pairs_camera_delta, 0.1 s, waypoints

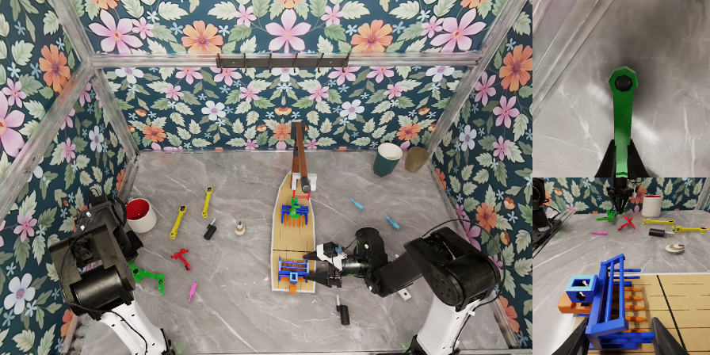R 118 254 877, -96 11 24, 6 -77 63, 55. L -407 250 919, -7 65 76, 72 -50 49, 11. Camera 900, 0 -63 -78

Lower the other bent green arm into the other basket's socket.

R: position x=+1 y=-1 z=+0 rotation rx=+0.2 ry=+0.1 rz=+0.1 grip=-11 | L: position x=+8 y=-28 z=-19 rotation rx=+4.8 ry=+0.9 rz=+0.7 grip=-11
